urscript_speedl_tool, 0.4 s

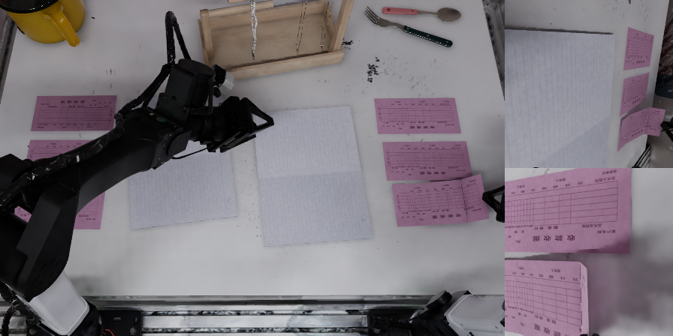R 430 780 233, -33 84 44, 93 36 1, 0. L 5 748 359, 77 60 23, 60 -80 7, 49. Camera 852, -1 94 35, 100 1 0

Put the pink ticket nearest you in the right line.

speedl(in_tool([-0.001, -0.002, -0.002, 0.01, -0.01, 0.00]), a=5) # right
rq_move(255) # right
speedl(in_tool([-0.001, -0.001, 0.001, 0.00, 0.00, 0.00]), a=5) # left
rq_move(114) # left
